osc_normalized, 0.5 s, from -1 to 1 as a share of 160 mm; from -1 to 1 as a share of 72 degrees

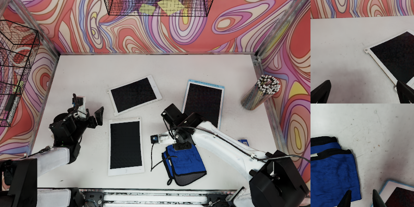R 241 -91 66, 8 8 -99, 99 14 9, 31. L 375 289 85, 89 -17 -42, -16 -99 5, 91. Camera 60 -14 815, 42 2 -91, 1 -100 -2

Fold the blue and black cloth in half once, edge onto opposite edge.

[0.002, 0.011, -0.034, -0.017, 0.014, 0.031, 0.34, 0.000, 0.000, 0.000, 0.000, 0.000, 0.000, -1.00]
